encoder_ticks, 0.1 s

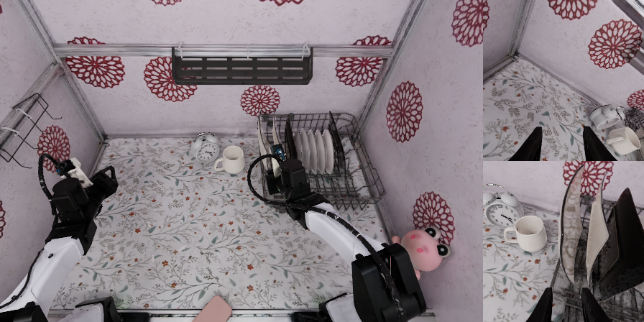R joints 20 83 52 2 7 -2, 416 -168 200, 86 19 -48, 27 -96 10, 31. L joints 10 64 35 13 6 -31, 375 355 237, 96 6 -26, 19 -83 52, 42. Camera -112 -56 896, 63 0 -78, 0 -100 0
2278,2994,2634,2072,2123,2022,31,2163,2780,2448,2194,2118,1696,42

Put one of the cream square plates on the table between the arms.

2295,3070,2685,2092,2164,2010,30,2195,2719,2570,1983,2240,1482,36
